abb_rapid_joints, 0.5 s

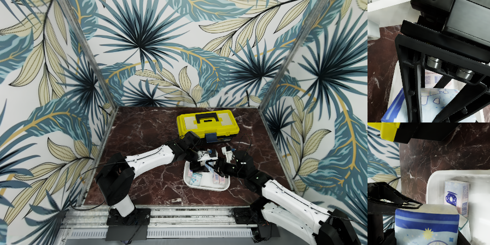R joints 32 51 20 -1 -25 64, 208 -92 138, 42 77 -48, -6 -50 -86, 47. L joints -49 96 66 -22 33 35, 208 -74 148, -8 -74 -66, -99 10 1, 62. Camera -109 59 880, 63 -2 -78, -1 -100 2
T_ROB_R: MoveAbsJ [31.6,50.9,20.3,-0.6,-25.5,63.8], vmax, fine, tool0;
T_ROB_R: g_MoveTo 47.4;
T_ROB_L: MoveAbsJ [-49.3,95.8,66.0,-22.3,32.7,35.3], vmax, fine, tool0;
T_ROB_L: g_MoveTo 62.4;

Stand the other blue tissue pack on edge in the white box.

T_ROB_R: MoveAbsJ [27.3,43.7,21.7,-18.3,-31.0,57.2], vmax, fine, tool0;
T_ROB_R: g_MoveTo 59.9;
T_ROB_L: MoveAbsJ [-49.3,95.8,66.2,-22.4,32.7,35.3], vmax, fine, tool0;
T_ROB_L: g_MoveTo 50.4;
